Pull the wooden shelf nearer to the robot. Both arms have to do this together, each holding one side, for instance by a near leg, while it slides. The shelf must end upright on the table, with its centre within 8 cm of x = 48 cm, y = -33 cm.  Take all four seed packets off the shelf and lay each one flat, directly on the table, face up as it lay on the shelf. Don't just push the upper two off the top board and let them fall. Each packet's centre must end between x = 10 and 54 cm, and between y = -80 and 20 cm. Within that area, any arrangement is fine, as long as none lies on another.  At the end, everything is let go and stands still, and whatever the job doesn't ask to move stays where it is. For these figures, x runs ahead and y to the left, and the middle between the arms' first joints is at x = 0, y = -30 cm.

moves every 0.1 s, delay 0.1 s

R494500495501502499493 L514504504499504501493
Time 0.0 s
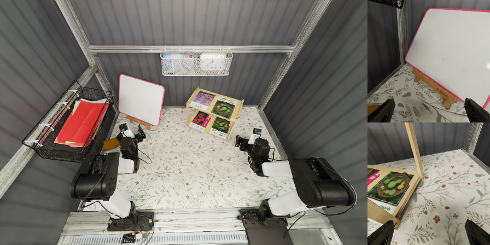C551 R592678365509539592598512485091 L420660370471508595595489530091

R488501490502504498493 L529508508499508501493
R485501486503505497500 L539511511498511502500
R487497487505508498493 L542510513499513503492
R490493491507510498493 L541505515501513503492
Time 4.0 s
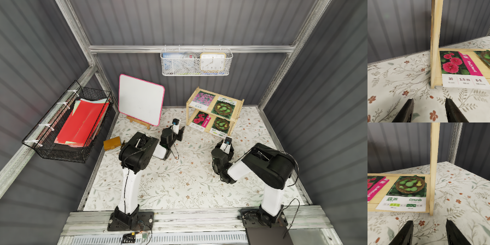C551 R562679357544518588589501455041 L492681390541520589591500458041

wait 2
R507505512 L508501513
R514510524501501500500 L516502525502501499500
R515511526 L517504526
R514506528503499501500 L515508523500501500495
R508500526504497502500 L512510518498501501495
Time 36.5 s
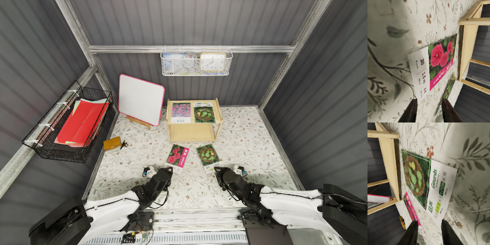C551 R542689318465561571522579443028 L478688317532562572524422557031

R505462514506509496505 L499460514506490503500
R497461529511511498505 L506457529511487501500
R493462540516513500507 L512457540516486499508
R489460545519513501500 L516454545520486497508
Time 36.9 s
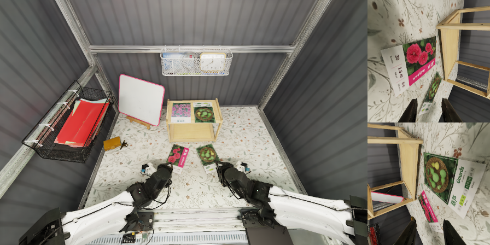C551 R541677322470556577517583447034 L479676321526557578520418554033

R485449550523513505506 L521443549524486493507
R482438553526513508500 L523433552528486490500
R481434553527513509506 L524429554529486490505
R482436552527514508500 L522431552528485490500
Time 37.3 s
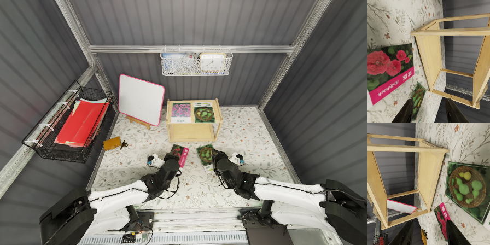C551 R536668336479543588512590459041 L485668334517544588515410541042

R483436551527514508506 L521431550528485491506
R484436550527514508500 L519431550528485491500
R492449534521510506500 L510446534522489492500
R498463518514506505500 L503461518515492493500
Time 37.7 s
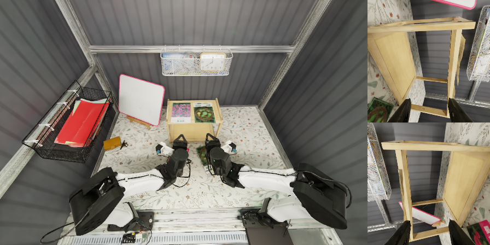C551 R529653353490519598502598481048 L495652351507519598507402519048

R503476505509504503500 L497473506509495495500
R503484503505502502500 L498480503506497496500
R502488502504502501500 L499484503504498497500
R501490502503501501500 L500486502503498497500
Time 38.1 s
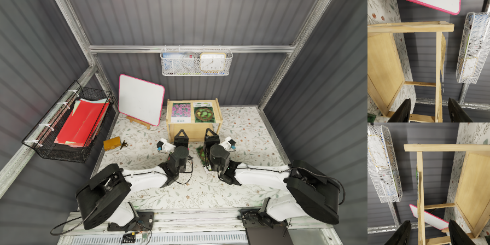C551 R529650354492514599499599486048 L494649352505514599504401514048

R501491502503501501500 L500488502503498497500
R500493501 L500490501502499498500
R500495501 L500495500
R500497500 L501498500
